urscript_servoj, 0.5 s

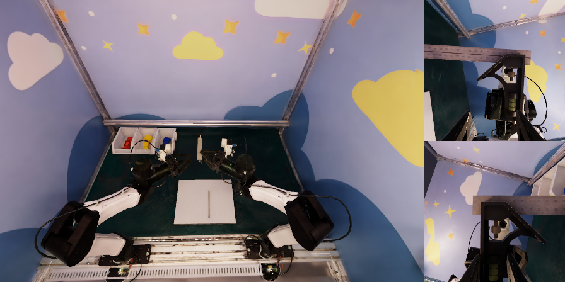R joints 31 79 38 50 -28 81, 311 -25 288, 51 85 12, 25 -1 -97, 28. L joints -26 77 34 47 35 -83, 305 43 260, 47 -88 4, -17 -5 98, 51. Camera -156 -26 891, 67 -5 -74, -4 -100 3
servoj([0.5469, 1.3822, 0.6691, 0.8716, -0.4957, 1.4128]) # right
rq_move(182) # right
servoj([-0.4576, 1.3511, 0.5979, 0.8271, 0.6162, -1.4432]) # left
rq_move(121) # left

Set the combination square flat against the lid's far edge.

rq_move(255) # right
servoj([-0.4603, 1.3468, 0.6277, 0.9005, 0.6358, -1.4372]) # left
rq_move(119) # left
